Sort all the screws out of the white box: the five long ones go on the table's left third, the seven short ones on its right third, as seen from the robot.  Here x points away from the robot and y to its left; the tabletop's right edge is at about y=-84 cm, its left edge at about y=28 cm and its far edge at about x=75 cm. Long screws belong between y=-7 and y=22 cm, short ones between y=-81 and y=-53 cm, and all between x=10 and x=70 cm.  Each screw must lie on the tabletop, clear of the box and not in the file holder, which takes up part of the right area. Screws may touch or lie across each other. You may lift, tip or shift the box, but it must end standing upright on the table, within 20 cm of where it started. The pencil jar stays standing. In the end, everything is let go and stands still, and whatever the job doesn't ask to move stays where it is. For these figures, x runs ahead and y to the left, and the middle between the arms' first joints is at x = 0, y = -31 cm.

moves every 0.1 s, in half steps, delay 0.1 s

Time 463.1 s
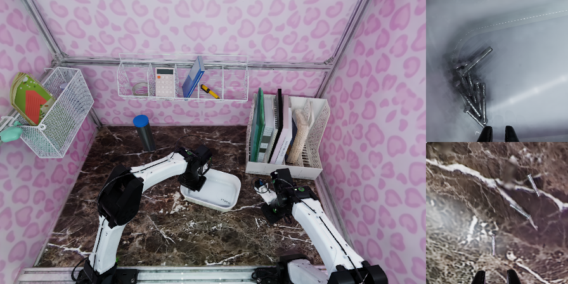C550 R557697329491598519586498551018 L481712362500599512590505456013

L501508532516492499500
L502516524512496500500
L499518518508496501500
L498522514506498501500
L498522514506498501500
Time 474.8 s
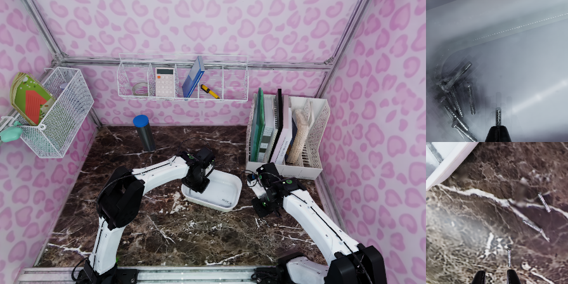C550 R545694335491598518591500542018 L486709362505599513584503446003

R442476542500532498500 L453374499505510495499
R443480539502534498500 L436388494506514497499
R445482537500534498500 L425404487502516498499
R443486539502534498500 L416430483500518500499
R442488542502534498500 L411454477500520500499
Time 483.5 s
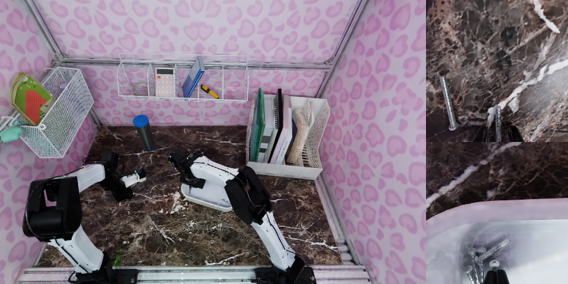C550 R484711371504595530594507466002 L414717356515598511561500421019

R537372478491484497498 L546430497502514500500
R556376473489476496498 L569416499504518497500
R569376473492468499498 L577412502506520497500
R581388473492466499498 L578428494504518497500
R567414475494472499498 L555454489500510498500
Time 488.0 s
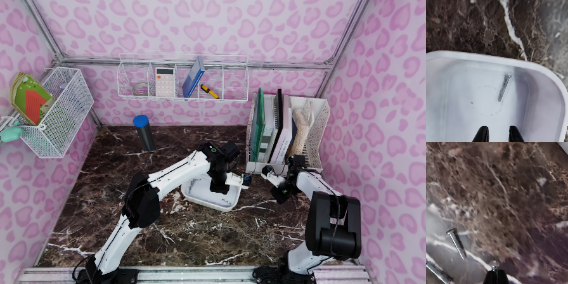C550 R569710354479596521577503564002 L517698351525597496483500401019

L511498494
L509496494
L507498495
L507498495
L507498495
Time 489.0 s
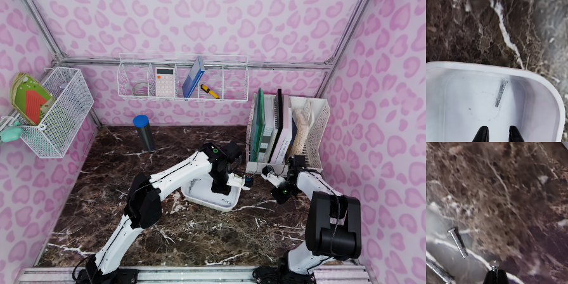C550 R569710353479596520577503564002 L518698351526596494481499402019

R502506500 L502526498500496500500
R502512500 L506552497500492500500
R502516500 L506572497500492500500
R500518500 L507562503504492497500
R500518502 L512544510507494493500
R500516502 L510524513507494493500
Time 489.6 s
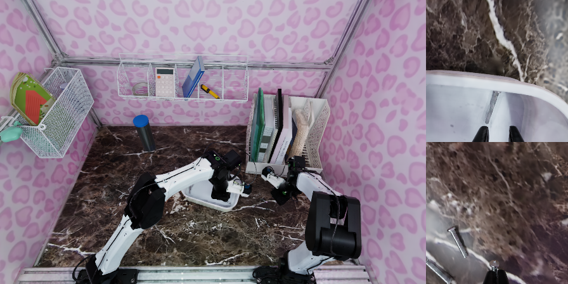C550 R569711353479596520577503564002 L517710348524597492482497402019

R500520502 L508518513507494495500
R500520502 L506516511505494495500
R500522502 L501520508504494497500
R500518502 L499520506
R500518502 L499520506
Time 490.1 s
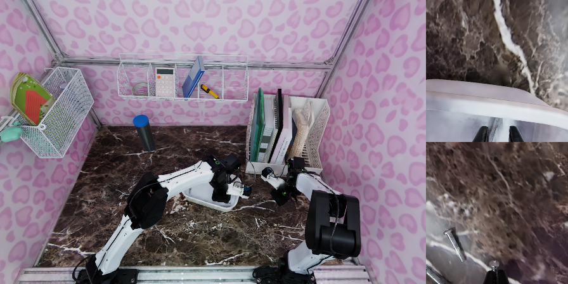C550 R569713353479596520577503564002 L519714349526596494482499402019

R500518502 L499522504
R500520500 L497524505
R500522500 L496526503
R500518500 L496522503
R500514502 L494520503
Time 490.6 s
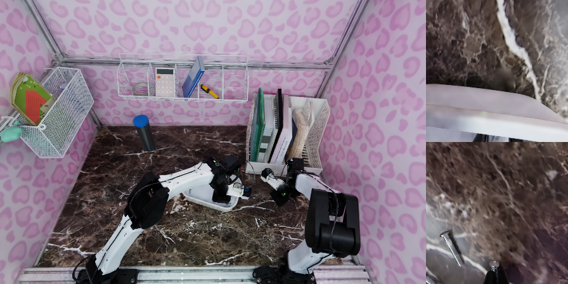C550 R569715353479596520577503564002 L519716350527596495482500402019

R500512502 L494516503
R500512502 L494514501501494504500
R500512500 L492514501499494504500
R500510500 L492512501499494504500
R500504500 L494512501
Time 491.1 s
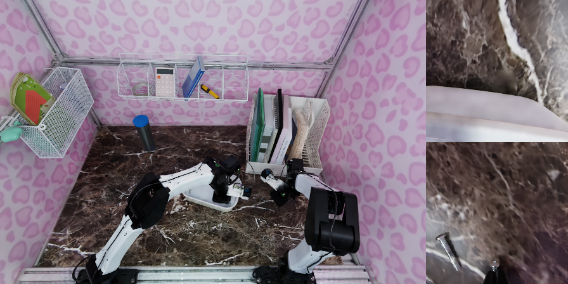C550 R569716353479596520577504564002 L519717350527596495483500402019

L494508501
L494508501
L494508501
L494506501
L494506501
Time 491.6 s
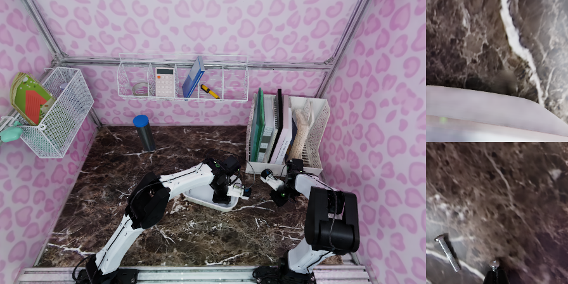C550 R569716353479596520577503564002 L519717350527596495484499401019

L494506501
L494506501
L496506501
L496506501
L496506499
L496506501
R500500500498500500517 L496506501500500502481
R500500500498500500517 L496506499500500502481
R500500500500500500512 L493506495498502502494
R500496502 L491506493
R501496504 L491506493
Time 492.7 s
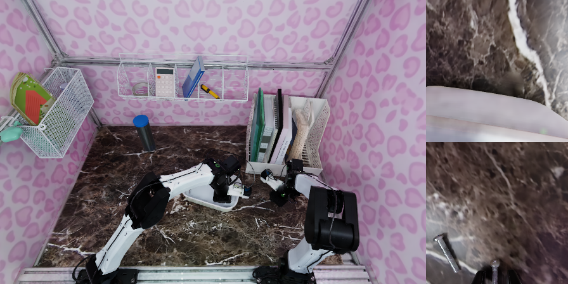C550 R569716353479596519577504564018 L520717351528596497485502401003

R500496502 L491506493
R500456502 L491464493
R500418502 L491422491
R501382504 L493384495
R500366500 L504352501
R498412486 L506380501503502493499
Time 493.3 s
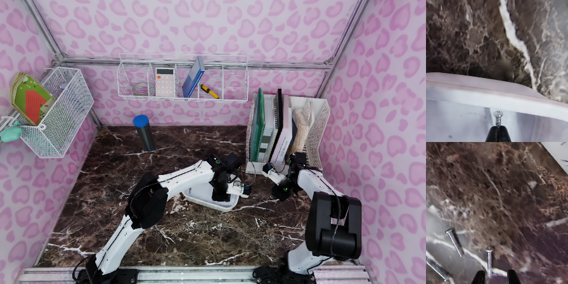C550 R569702357480595524577500564018 L519707351525597496485500401003

R494460475490500502500 L497424494
R493496471488500502500 L492462489
R497500480492500501500 L497464492
R498498490 L504462499503502493499
R499496494 L508460501503502493499
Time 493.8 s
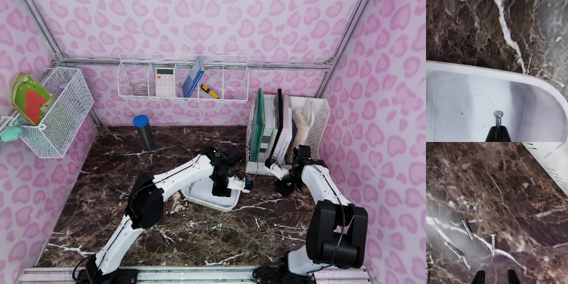C550 R569697354479596520577503564018 L518703350523597494485498401003

R499496496 L509462503505502491499
R500496500 L511464504505502491499
R500496502 L509472503503502493499
R500496502 L508476501503502493499
R500496502 L506480501503502493499
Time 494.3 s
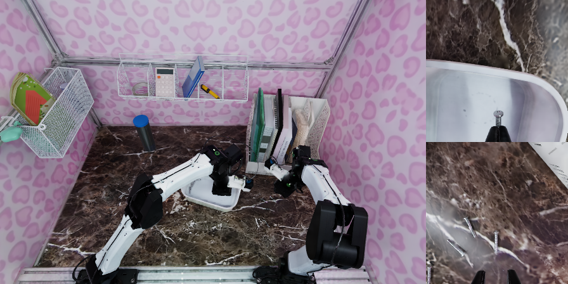C550 R569697353479596519577504564018 L518699350525597496485499401003

R500496502 L504488497
L504496497
L502506498
L500512498
L500512498
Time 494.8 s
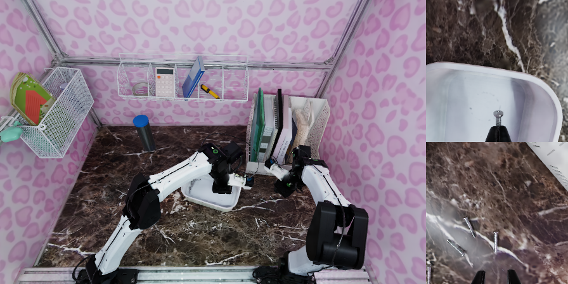C550 R569697353479596520577503564018 L519697350527596496484501401003

L500510498
L500506500
L500506500
L500506500
L500504500
L498506498
L471496509498492502499
L444486519498484502499
L423470528500476500499
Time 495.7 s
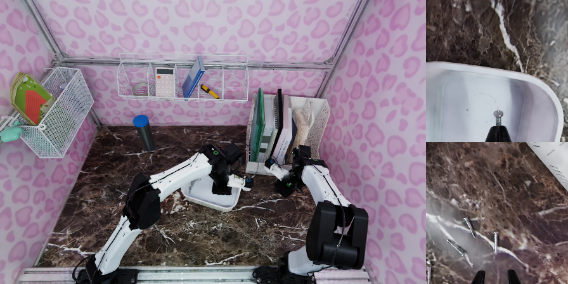C550 R569697353479596520577503564018 L516700349524597494484498401003

L443458535503478495499
R477492506500492498500 L441454540507476493499
R453486511500484498500 L439464536505476495499
R434480516501478496500 L422474531502472500499
R450486514499484496500 L444476527502478500499
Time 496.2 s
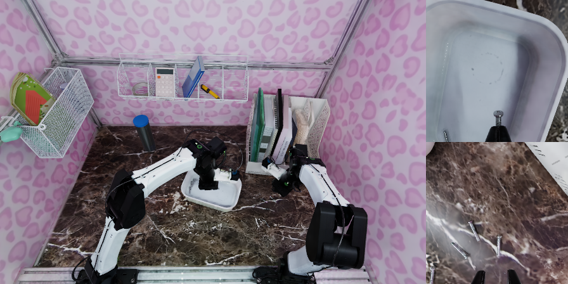C550 R563694355479596520572501569018 L502694354526597498497498400003

R453490509497486496500 L438478532504476497499
R449494510497484494500 L430480531504476499499
R433492515497478494500 L414482532502472500499
R451500510495484495500 L436480530504476499499
R453502511495486495500 L436484530504476499499
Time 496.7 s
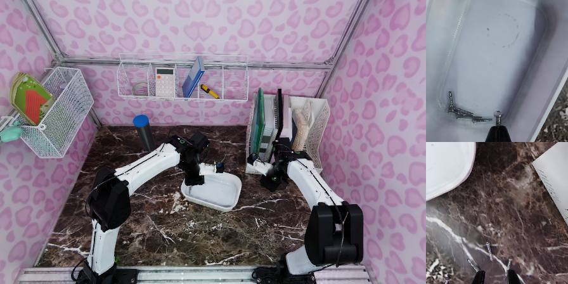C550 R552690358479596520562498578018 L488691359526597501511498401003

R449502510495484493500 L432490529504476499499
R431498515497478492500 L416494529502472500499
R449502512497484494500 L433490527504476499499
R453504511497484494500 L434490531504476499499
R449504512497484492500 L432496529504476499499
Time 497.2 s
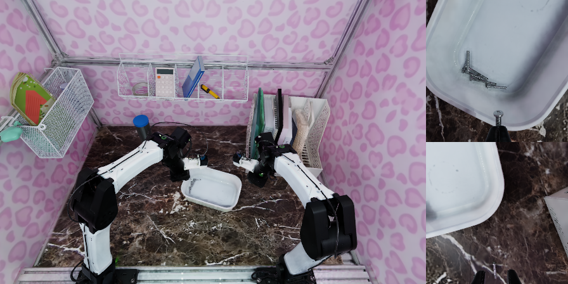C550 R542688360480596518553495585018 L475691363526596505524499403003

R431502515497478492500 L417502527502472502499
R447506510497482494500 L433500523502476502499
R451508510497484494500 L433500527504476499499
R449510510497482492500 L429504527506476499499
R432508517499476492500 L417512527504474501499
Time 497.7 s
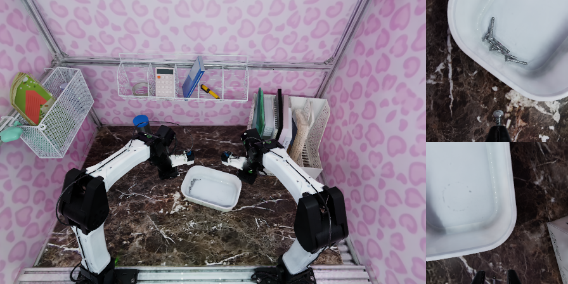C550 R530686363481597517542493590018 L463693366525597508536498407003

R447512512497482492500 L435506524504478501499
R451516510497482492500 L437506526504478501499
R447516512496478490500 L433510527506478501499
R431516515498474490500 L417518527504474501499
R447518510499478492500 L431512525504478501499
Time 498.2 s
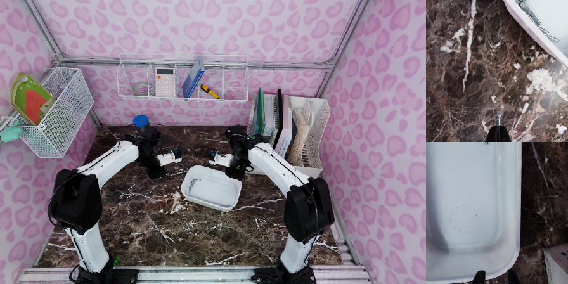C550 R518686366481597516530490595018 L449697370523597511549498413003

R451522508499478492500 L435512526504480501499
R447524512499476492500 L433516525504480501499
R430526519501472492500 L421526525504476501499
R445526513499478492500 L434522520502480502499
R449532510499478492500 L437524522502480502499
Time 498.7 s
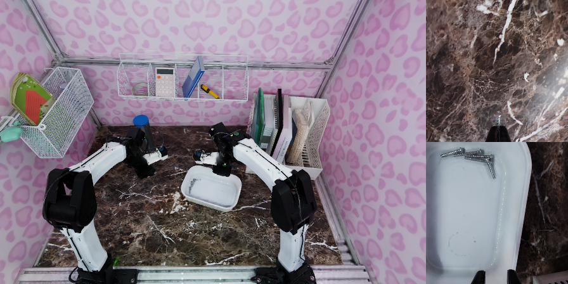C550 R506687369481597516517488598018 L435702373521597515561499421003

R450534514500476490500 L435528526502480502499
R440536518500472490500 L427540524500478502499
R449536512499476492500 L436540518498480500499
R459538507499480492500 L446542515496482501499
R469536507499482492500 L455538513496486501499
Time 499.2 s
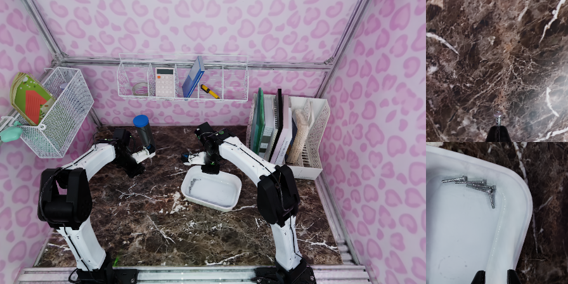C550 R496690373482597515505485599018 L423705378519596520570501429003

R467536509499482492500 L457536513496486501499
R469536507499482492500 L459534509496486501499
R474536504497484492500 L464532506496488501499
R480534501497486492500 L470530505496490501499
R482532501497488494500 L474528504496490501499
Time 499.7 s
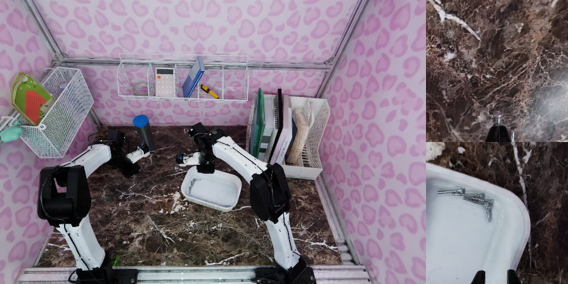C550 R492692375482597515499484599018 L418707379518596522573502432003

R482532499497490494500 L474528504494490501499
R482532499497490494500 L474530502494490501499
R480532501497488494500 L474530502494490501499
R484532501497490494500 L478526501494492501499
R489530498497492494500 L482522501494492501499
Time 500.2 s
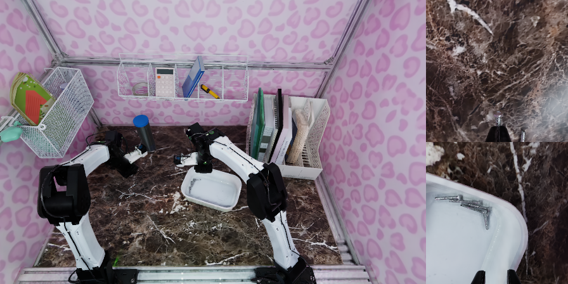C550 R489693376482597516495483598018 L415709380518596522575502434003

R491528495497494494500 L488520500494494501499
R493528495497494494500 L488518500494494501499
R493528495497494494500 L488518500496494501499
R493528495495494495500 L488518500496494501499
R493526497495494495500 L490514500496494501499
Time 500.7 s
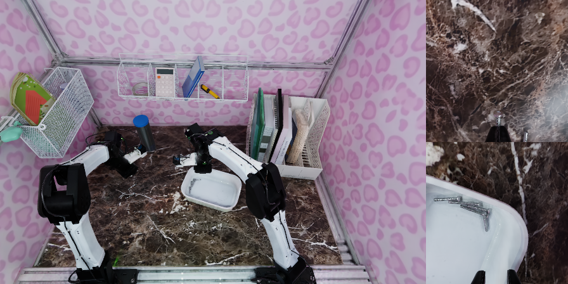C550 R489694375483597515494484598018 L414710380518596522576501435003

R496516499 L492508499
L496504501
R500494500
R500494500
R500496500
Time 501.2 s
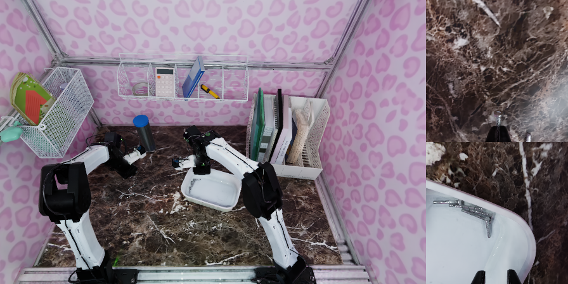C550 R488697375484598513491485599018 L414712380517596520577500436003

hold
hold
hold
hold
R498524498496514501500 L500504502
R497550496490526502500 L500510502
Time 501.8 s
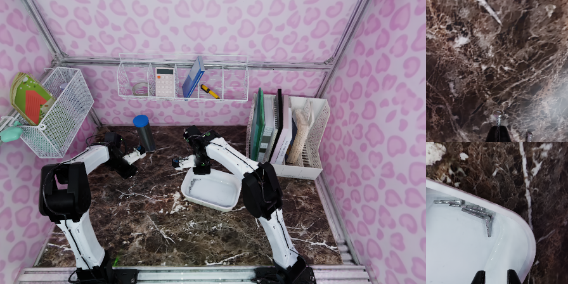C550 R488697375484598513492485599018 L414712380517596520577500436003

R497572496490524500500 L500514502
R501586496490518500500 L500514500
R501586496492510499500 L500514498
R498560498496506501500 L501512496
R494544503498506502500 L501516494
